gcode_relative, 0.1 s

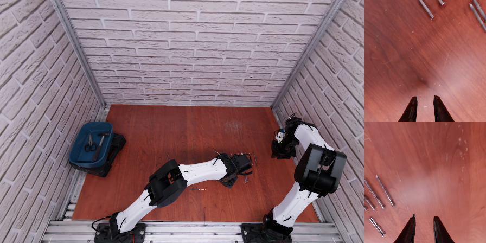R 327 -432 76, -1 1 -100, -27 -96 0, 22. L 227 -150 39, 24 -15 -96, -62 -78 -3, 21. Camera -106 74 887, 63 -2 -78, 0 -100 3

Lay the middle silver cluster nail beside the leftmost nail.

T1 G91 G1 X0.0 Y0.0 Z0.0 A0.0 B0.0 C0.0 S21.9
T2 G91 G1 X-4.2 Y13.1 Z-2.4 A2.1 B0.8 C-5.1 S21.9
